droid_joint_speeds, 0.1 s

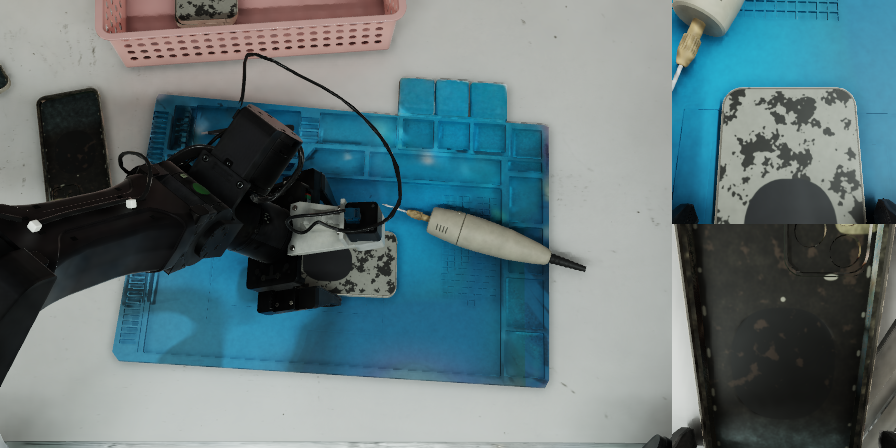R joints -33 127 92 -51 -7 -56, 379 -510 13, 15 7 -99, 41 -91 -1, 86. L joints -39 108 53 -11 30 47, 245 -3 17, -2 -61 -79, -100 4 0, 86. Camera -5 -6 859, 32 0 -95, 0 -100 0

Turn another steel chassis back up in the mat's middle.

[0.00, 0.01, 0.02, -0.01, 0.00, 0.01, 0.05, 0.00, 0.00, 0.00, 0.00, 0.01, 0.01, 0.05]
